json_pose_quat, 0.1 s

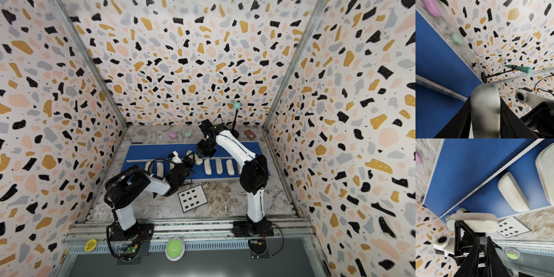R 338 -34 175, 3 39 -92, -56 -76 -34, 11. L 366 22 135, 94 -32 -13, -1 -40 92, 36. Camera -139 -40 873, 66 -4 -75, -3 -100 3
{"right": {"position": [0.338, -0.034, 0.175], "rotation": [0.195, -0.936, 0.290, 0.044], "gripper": 0.011}, "left": {"position": [0.366, 0.022, 0.135], "rotation": [0.451, 0.684, 0.312, 0.481], "gripper": 0.036}}

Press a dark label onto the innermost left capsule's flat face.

{"right": {"position": [0.336, -0.037, 0.162], "rotation": [0.180, -0.938, 0.291, 0.049], "gripper": 0.006}, "left": {"rotation": [0.452, 0.684, 0.313, 0.481], "gripper": 0.019}}
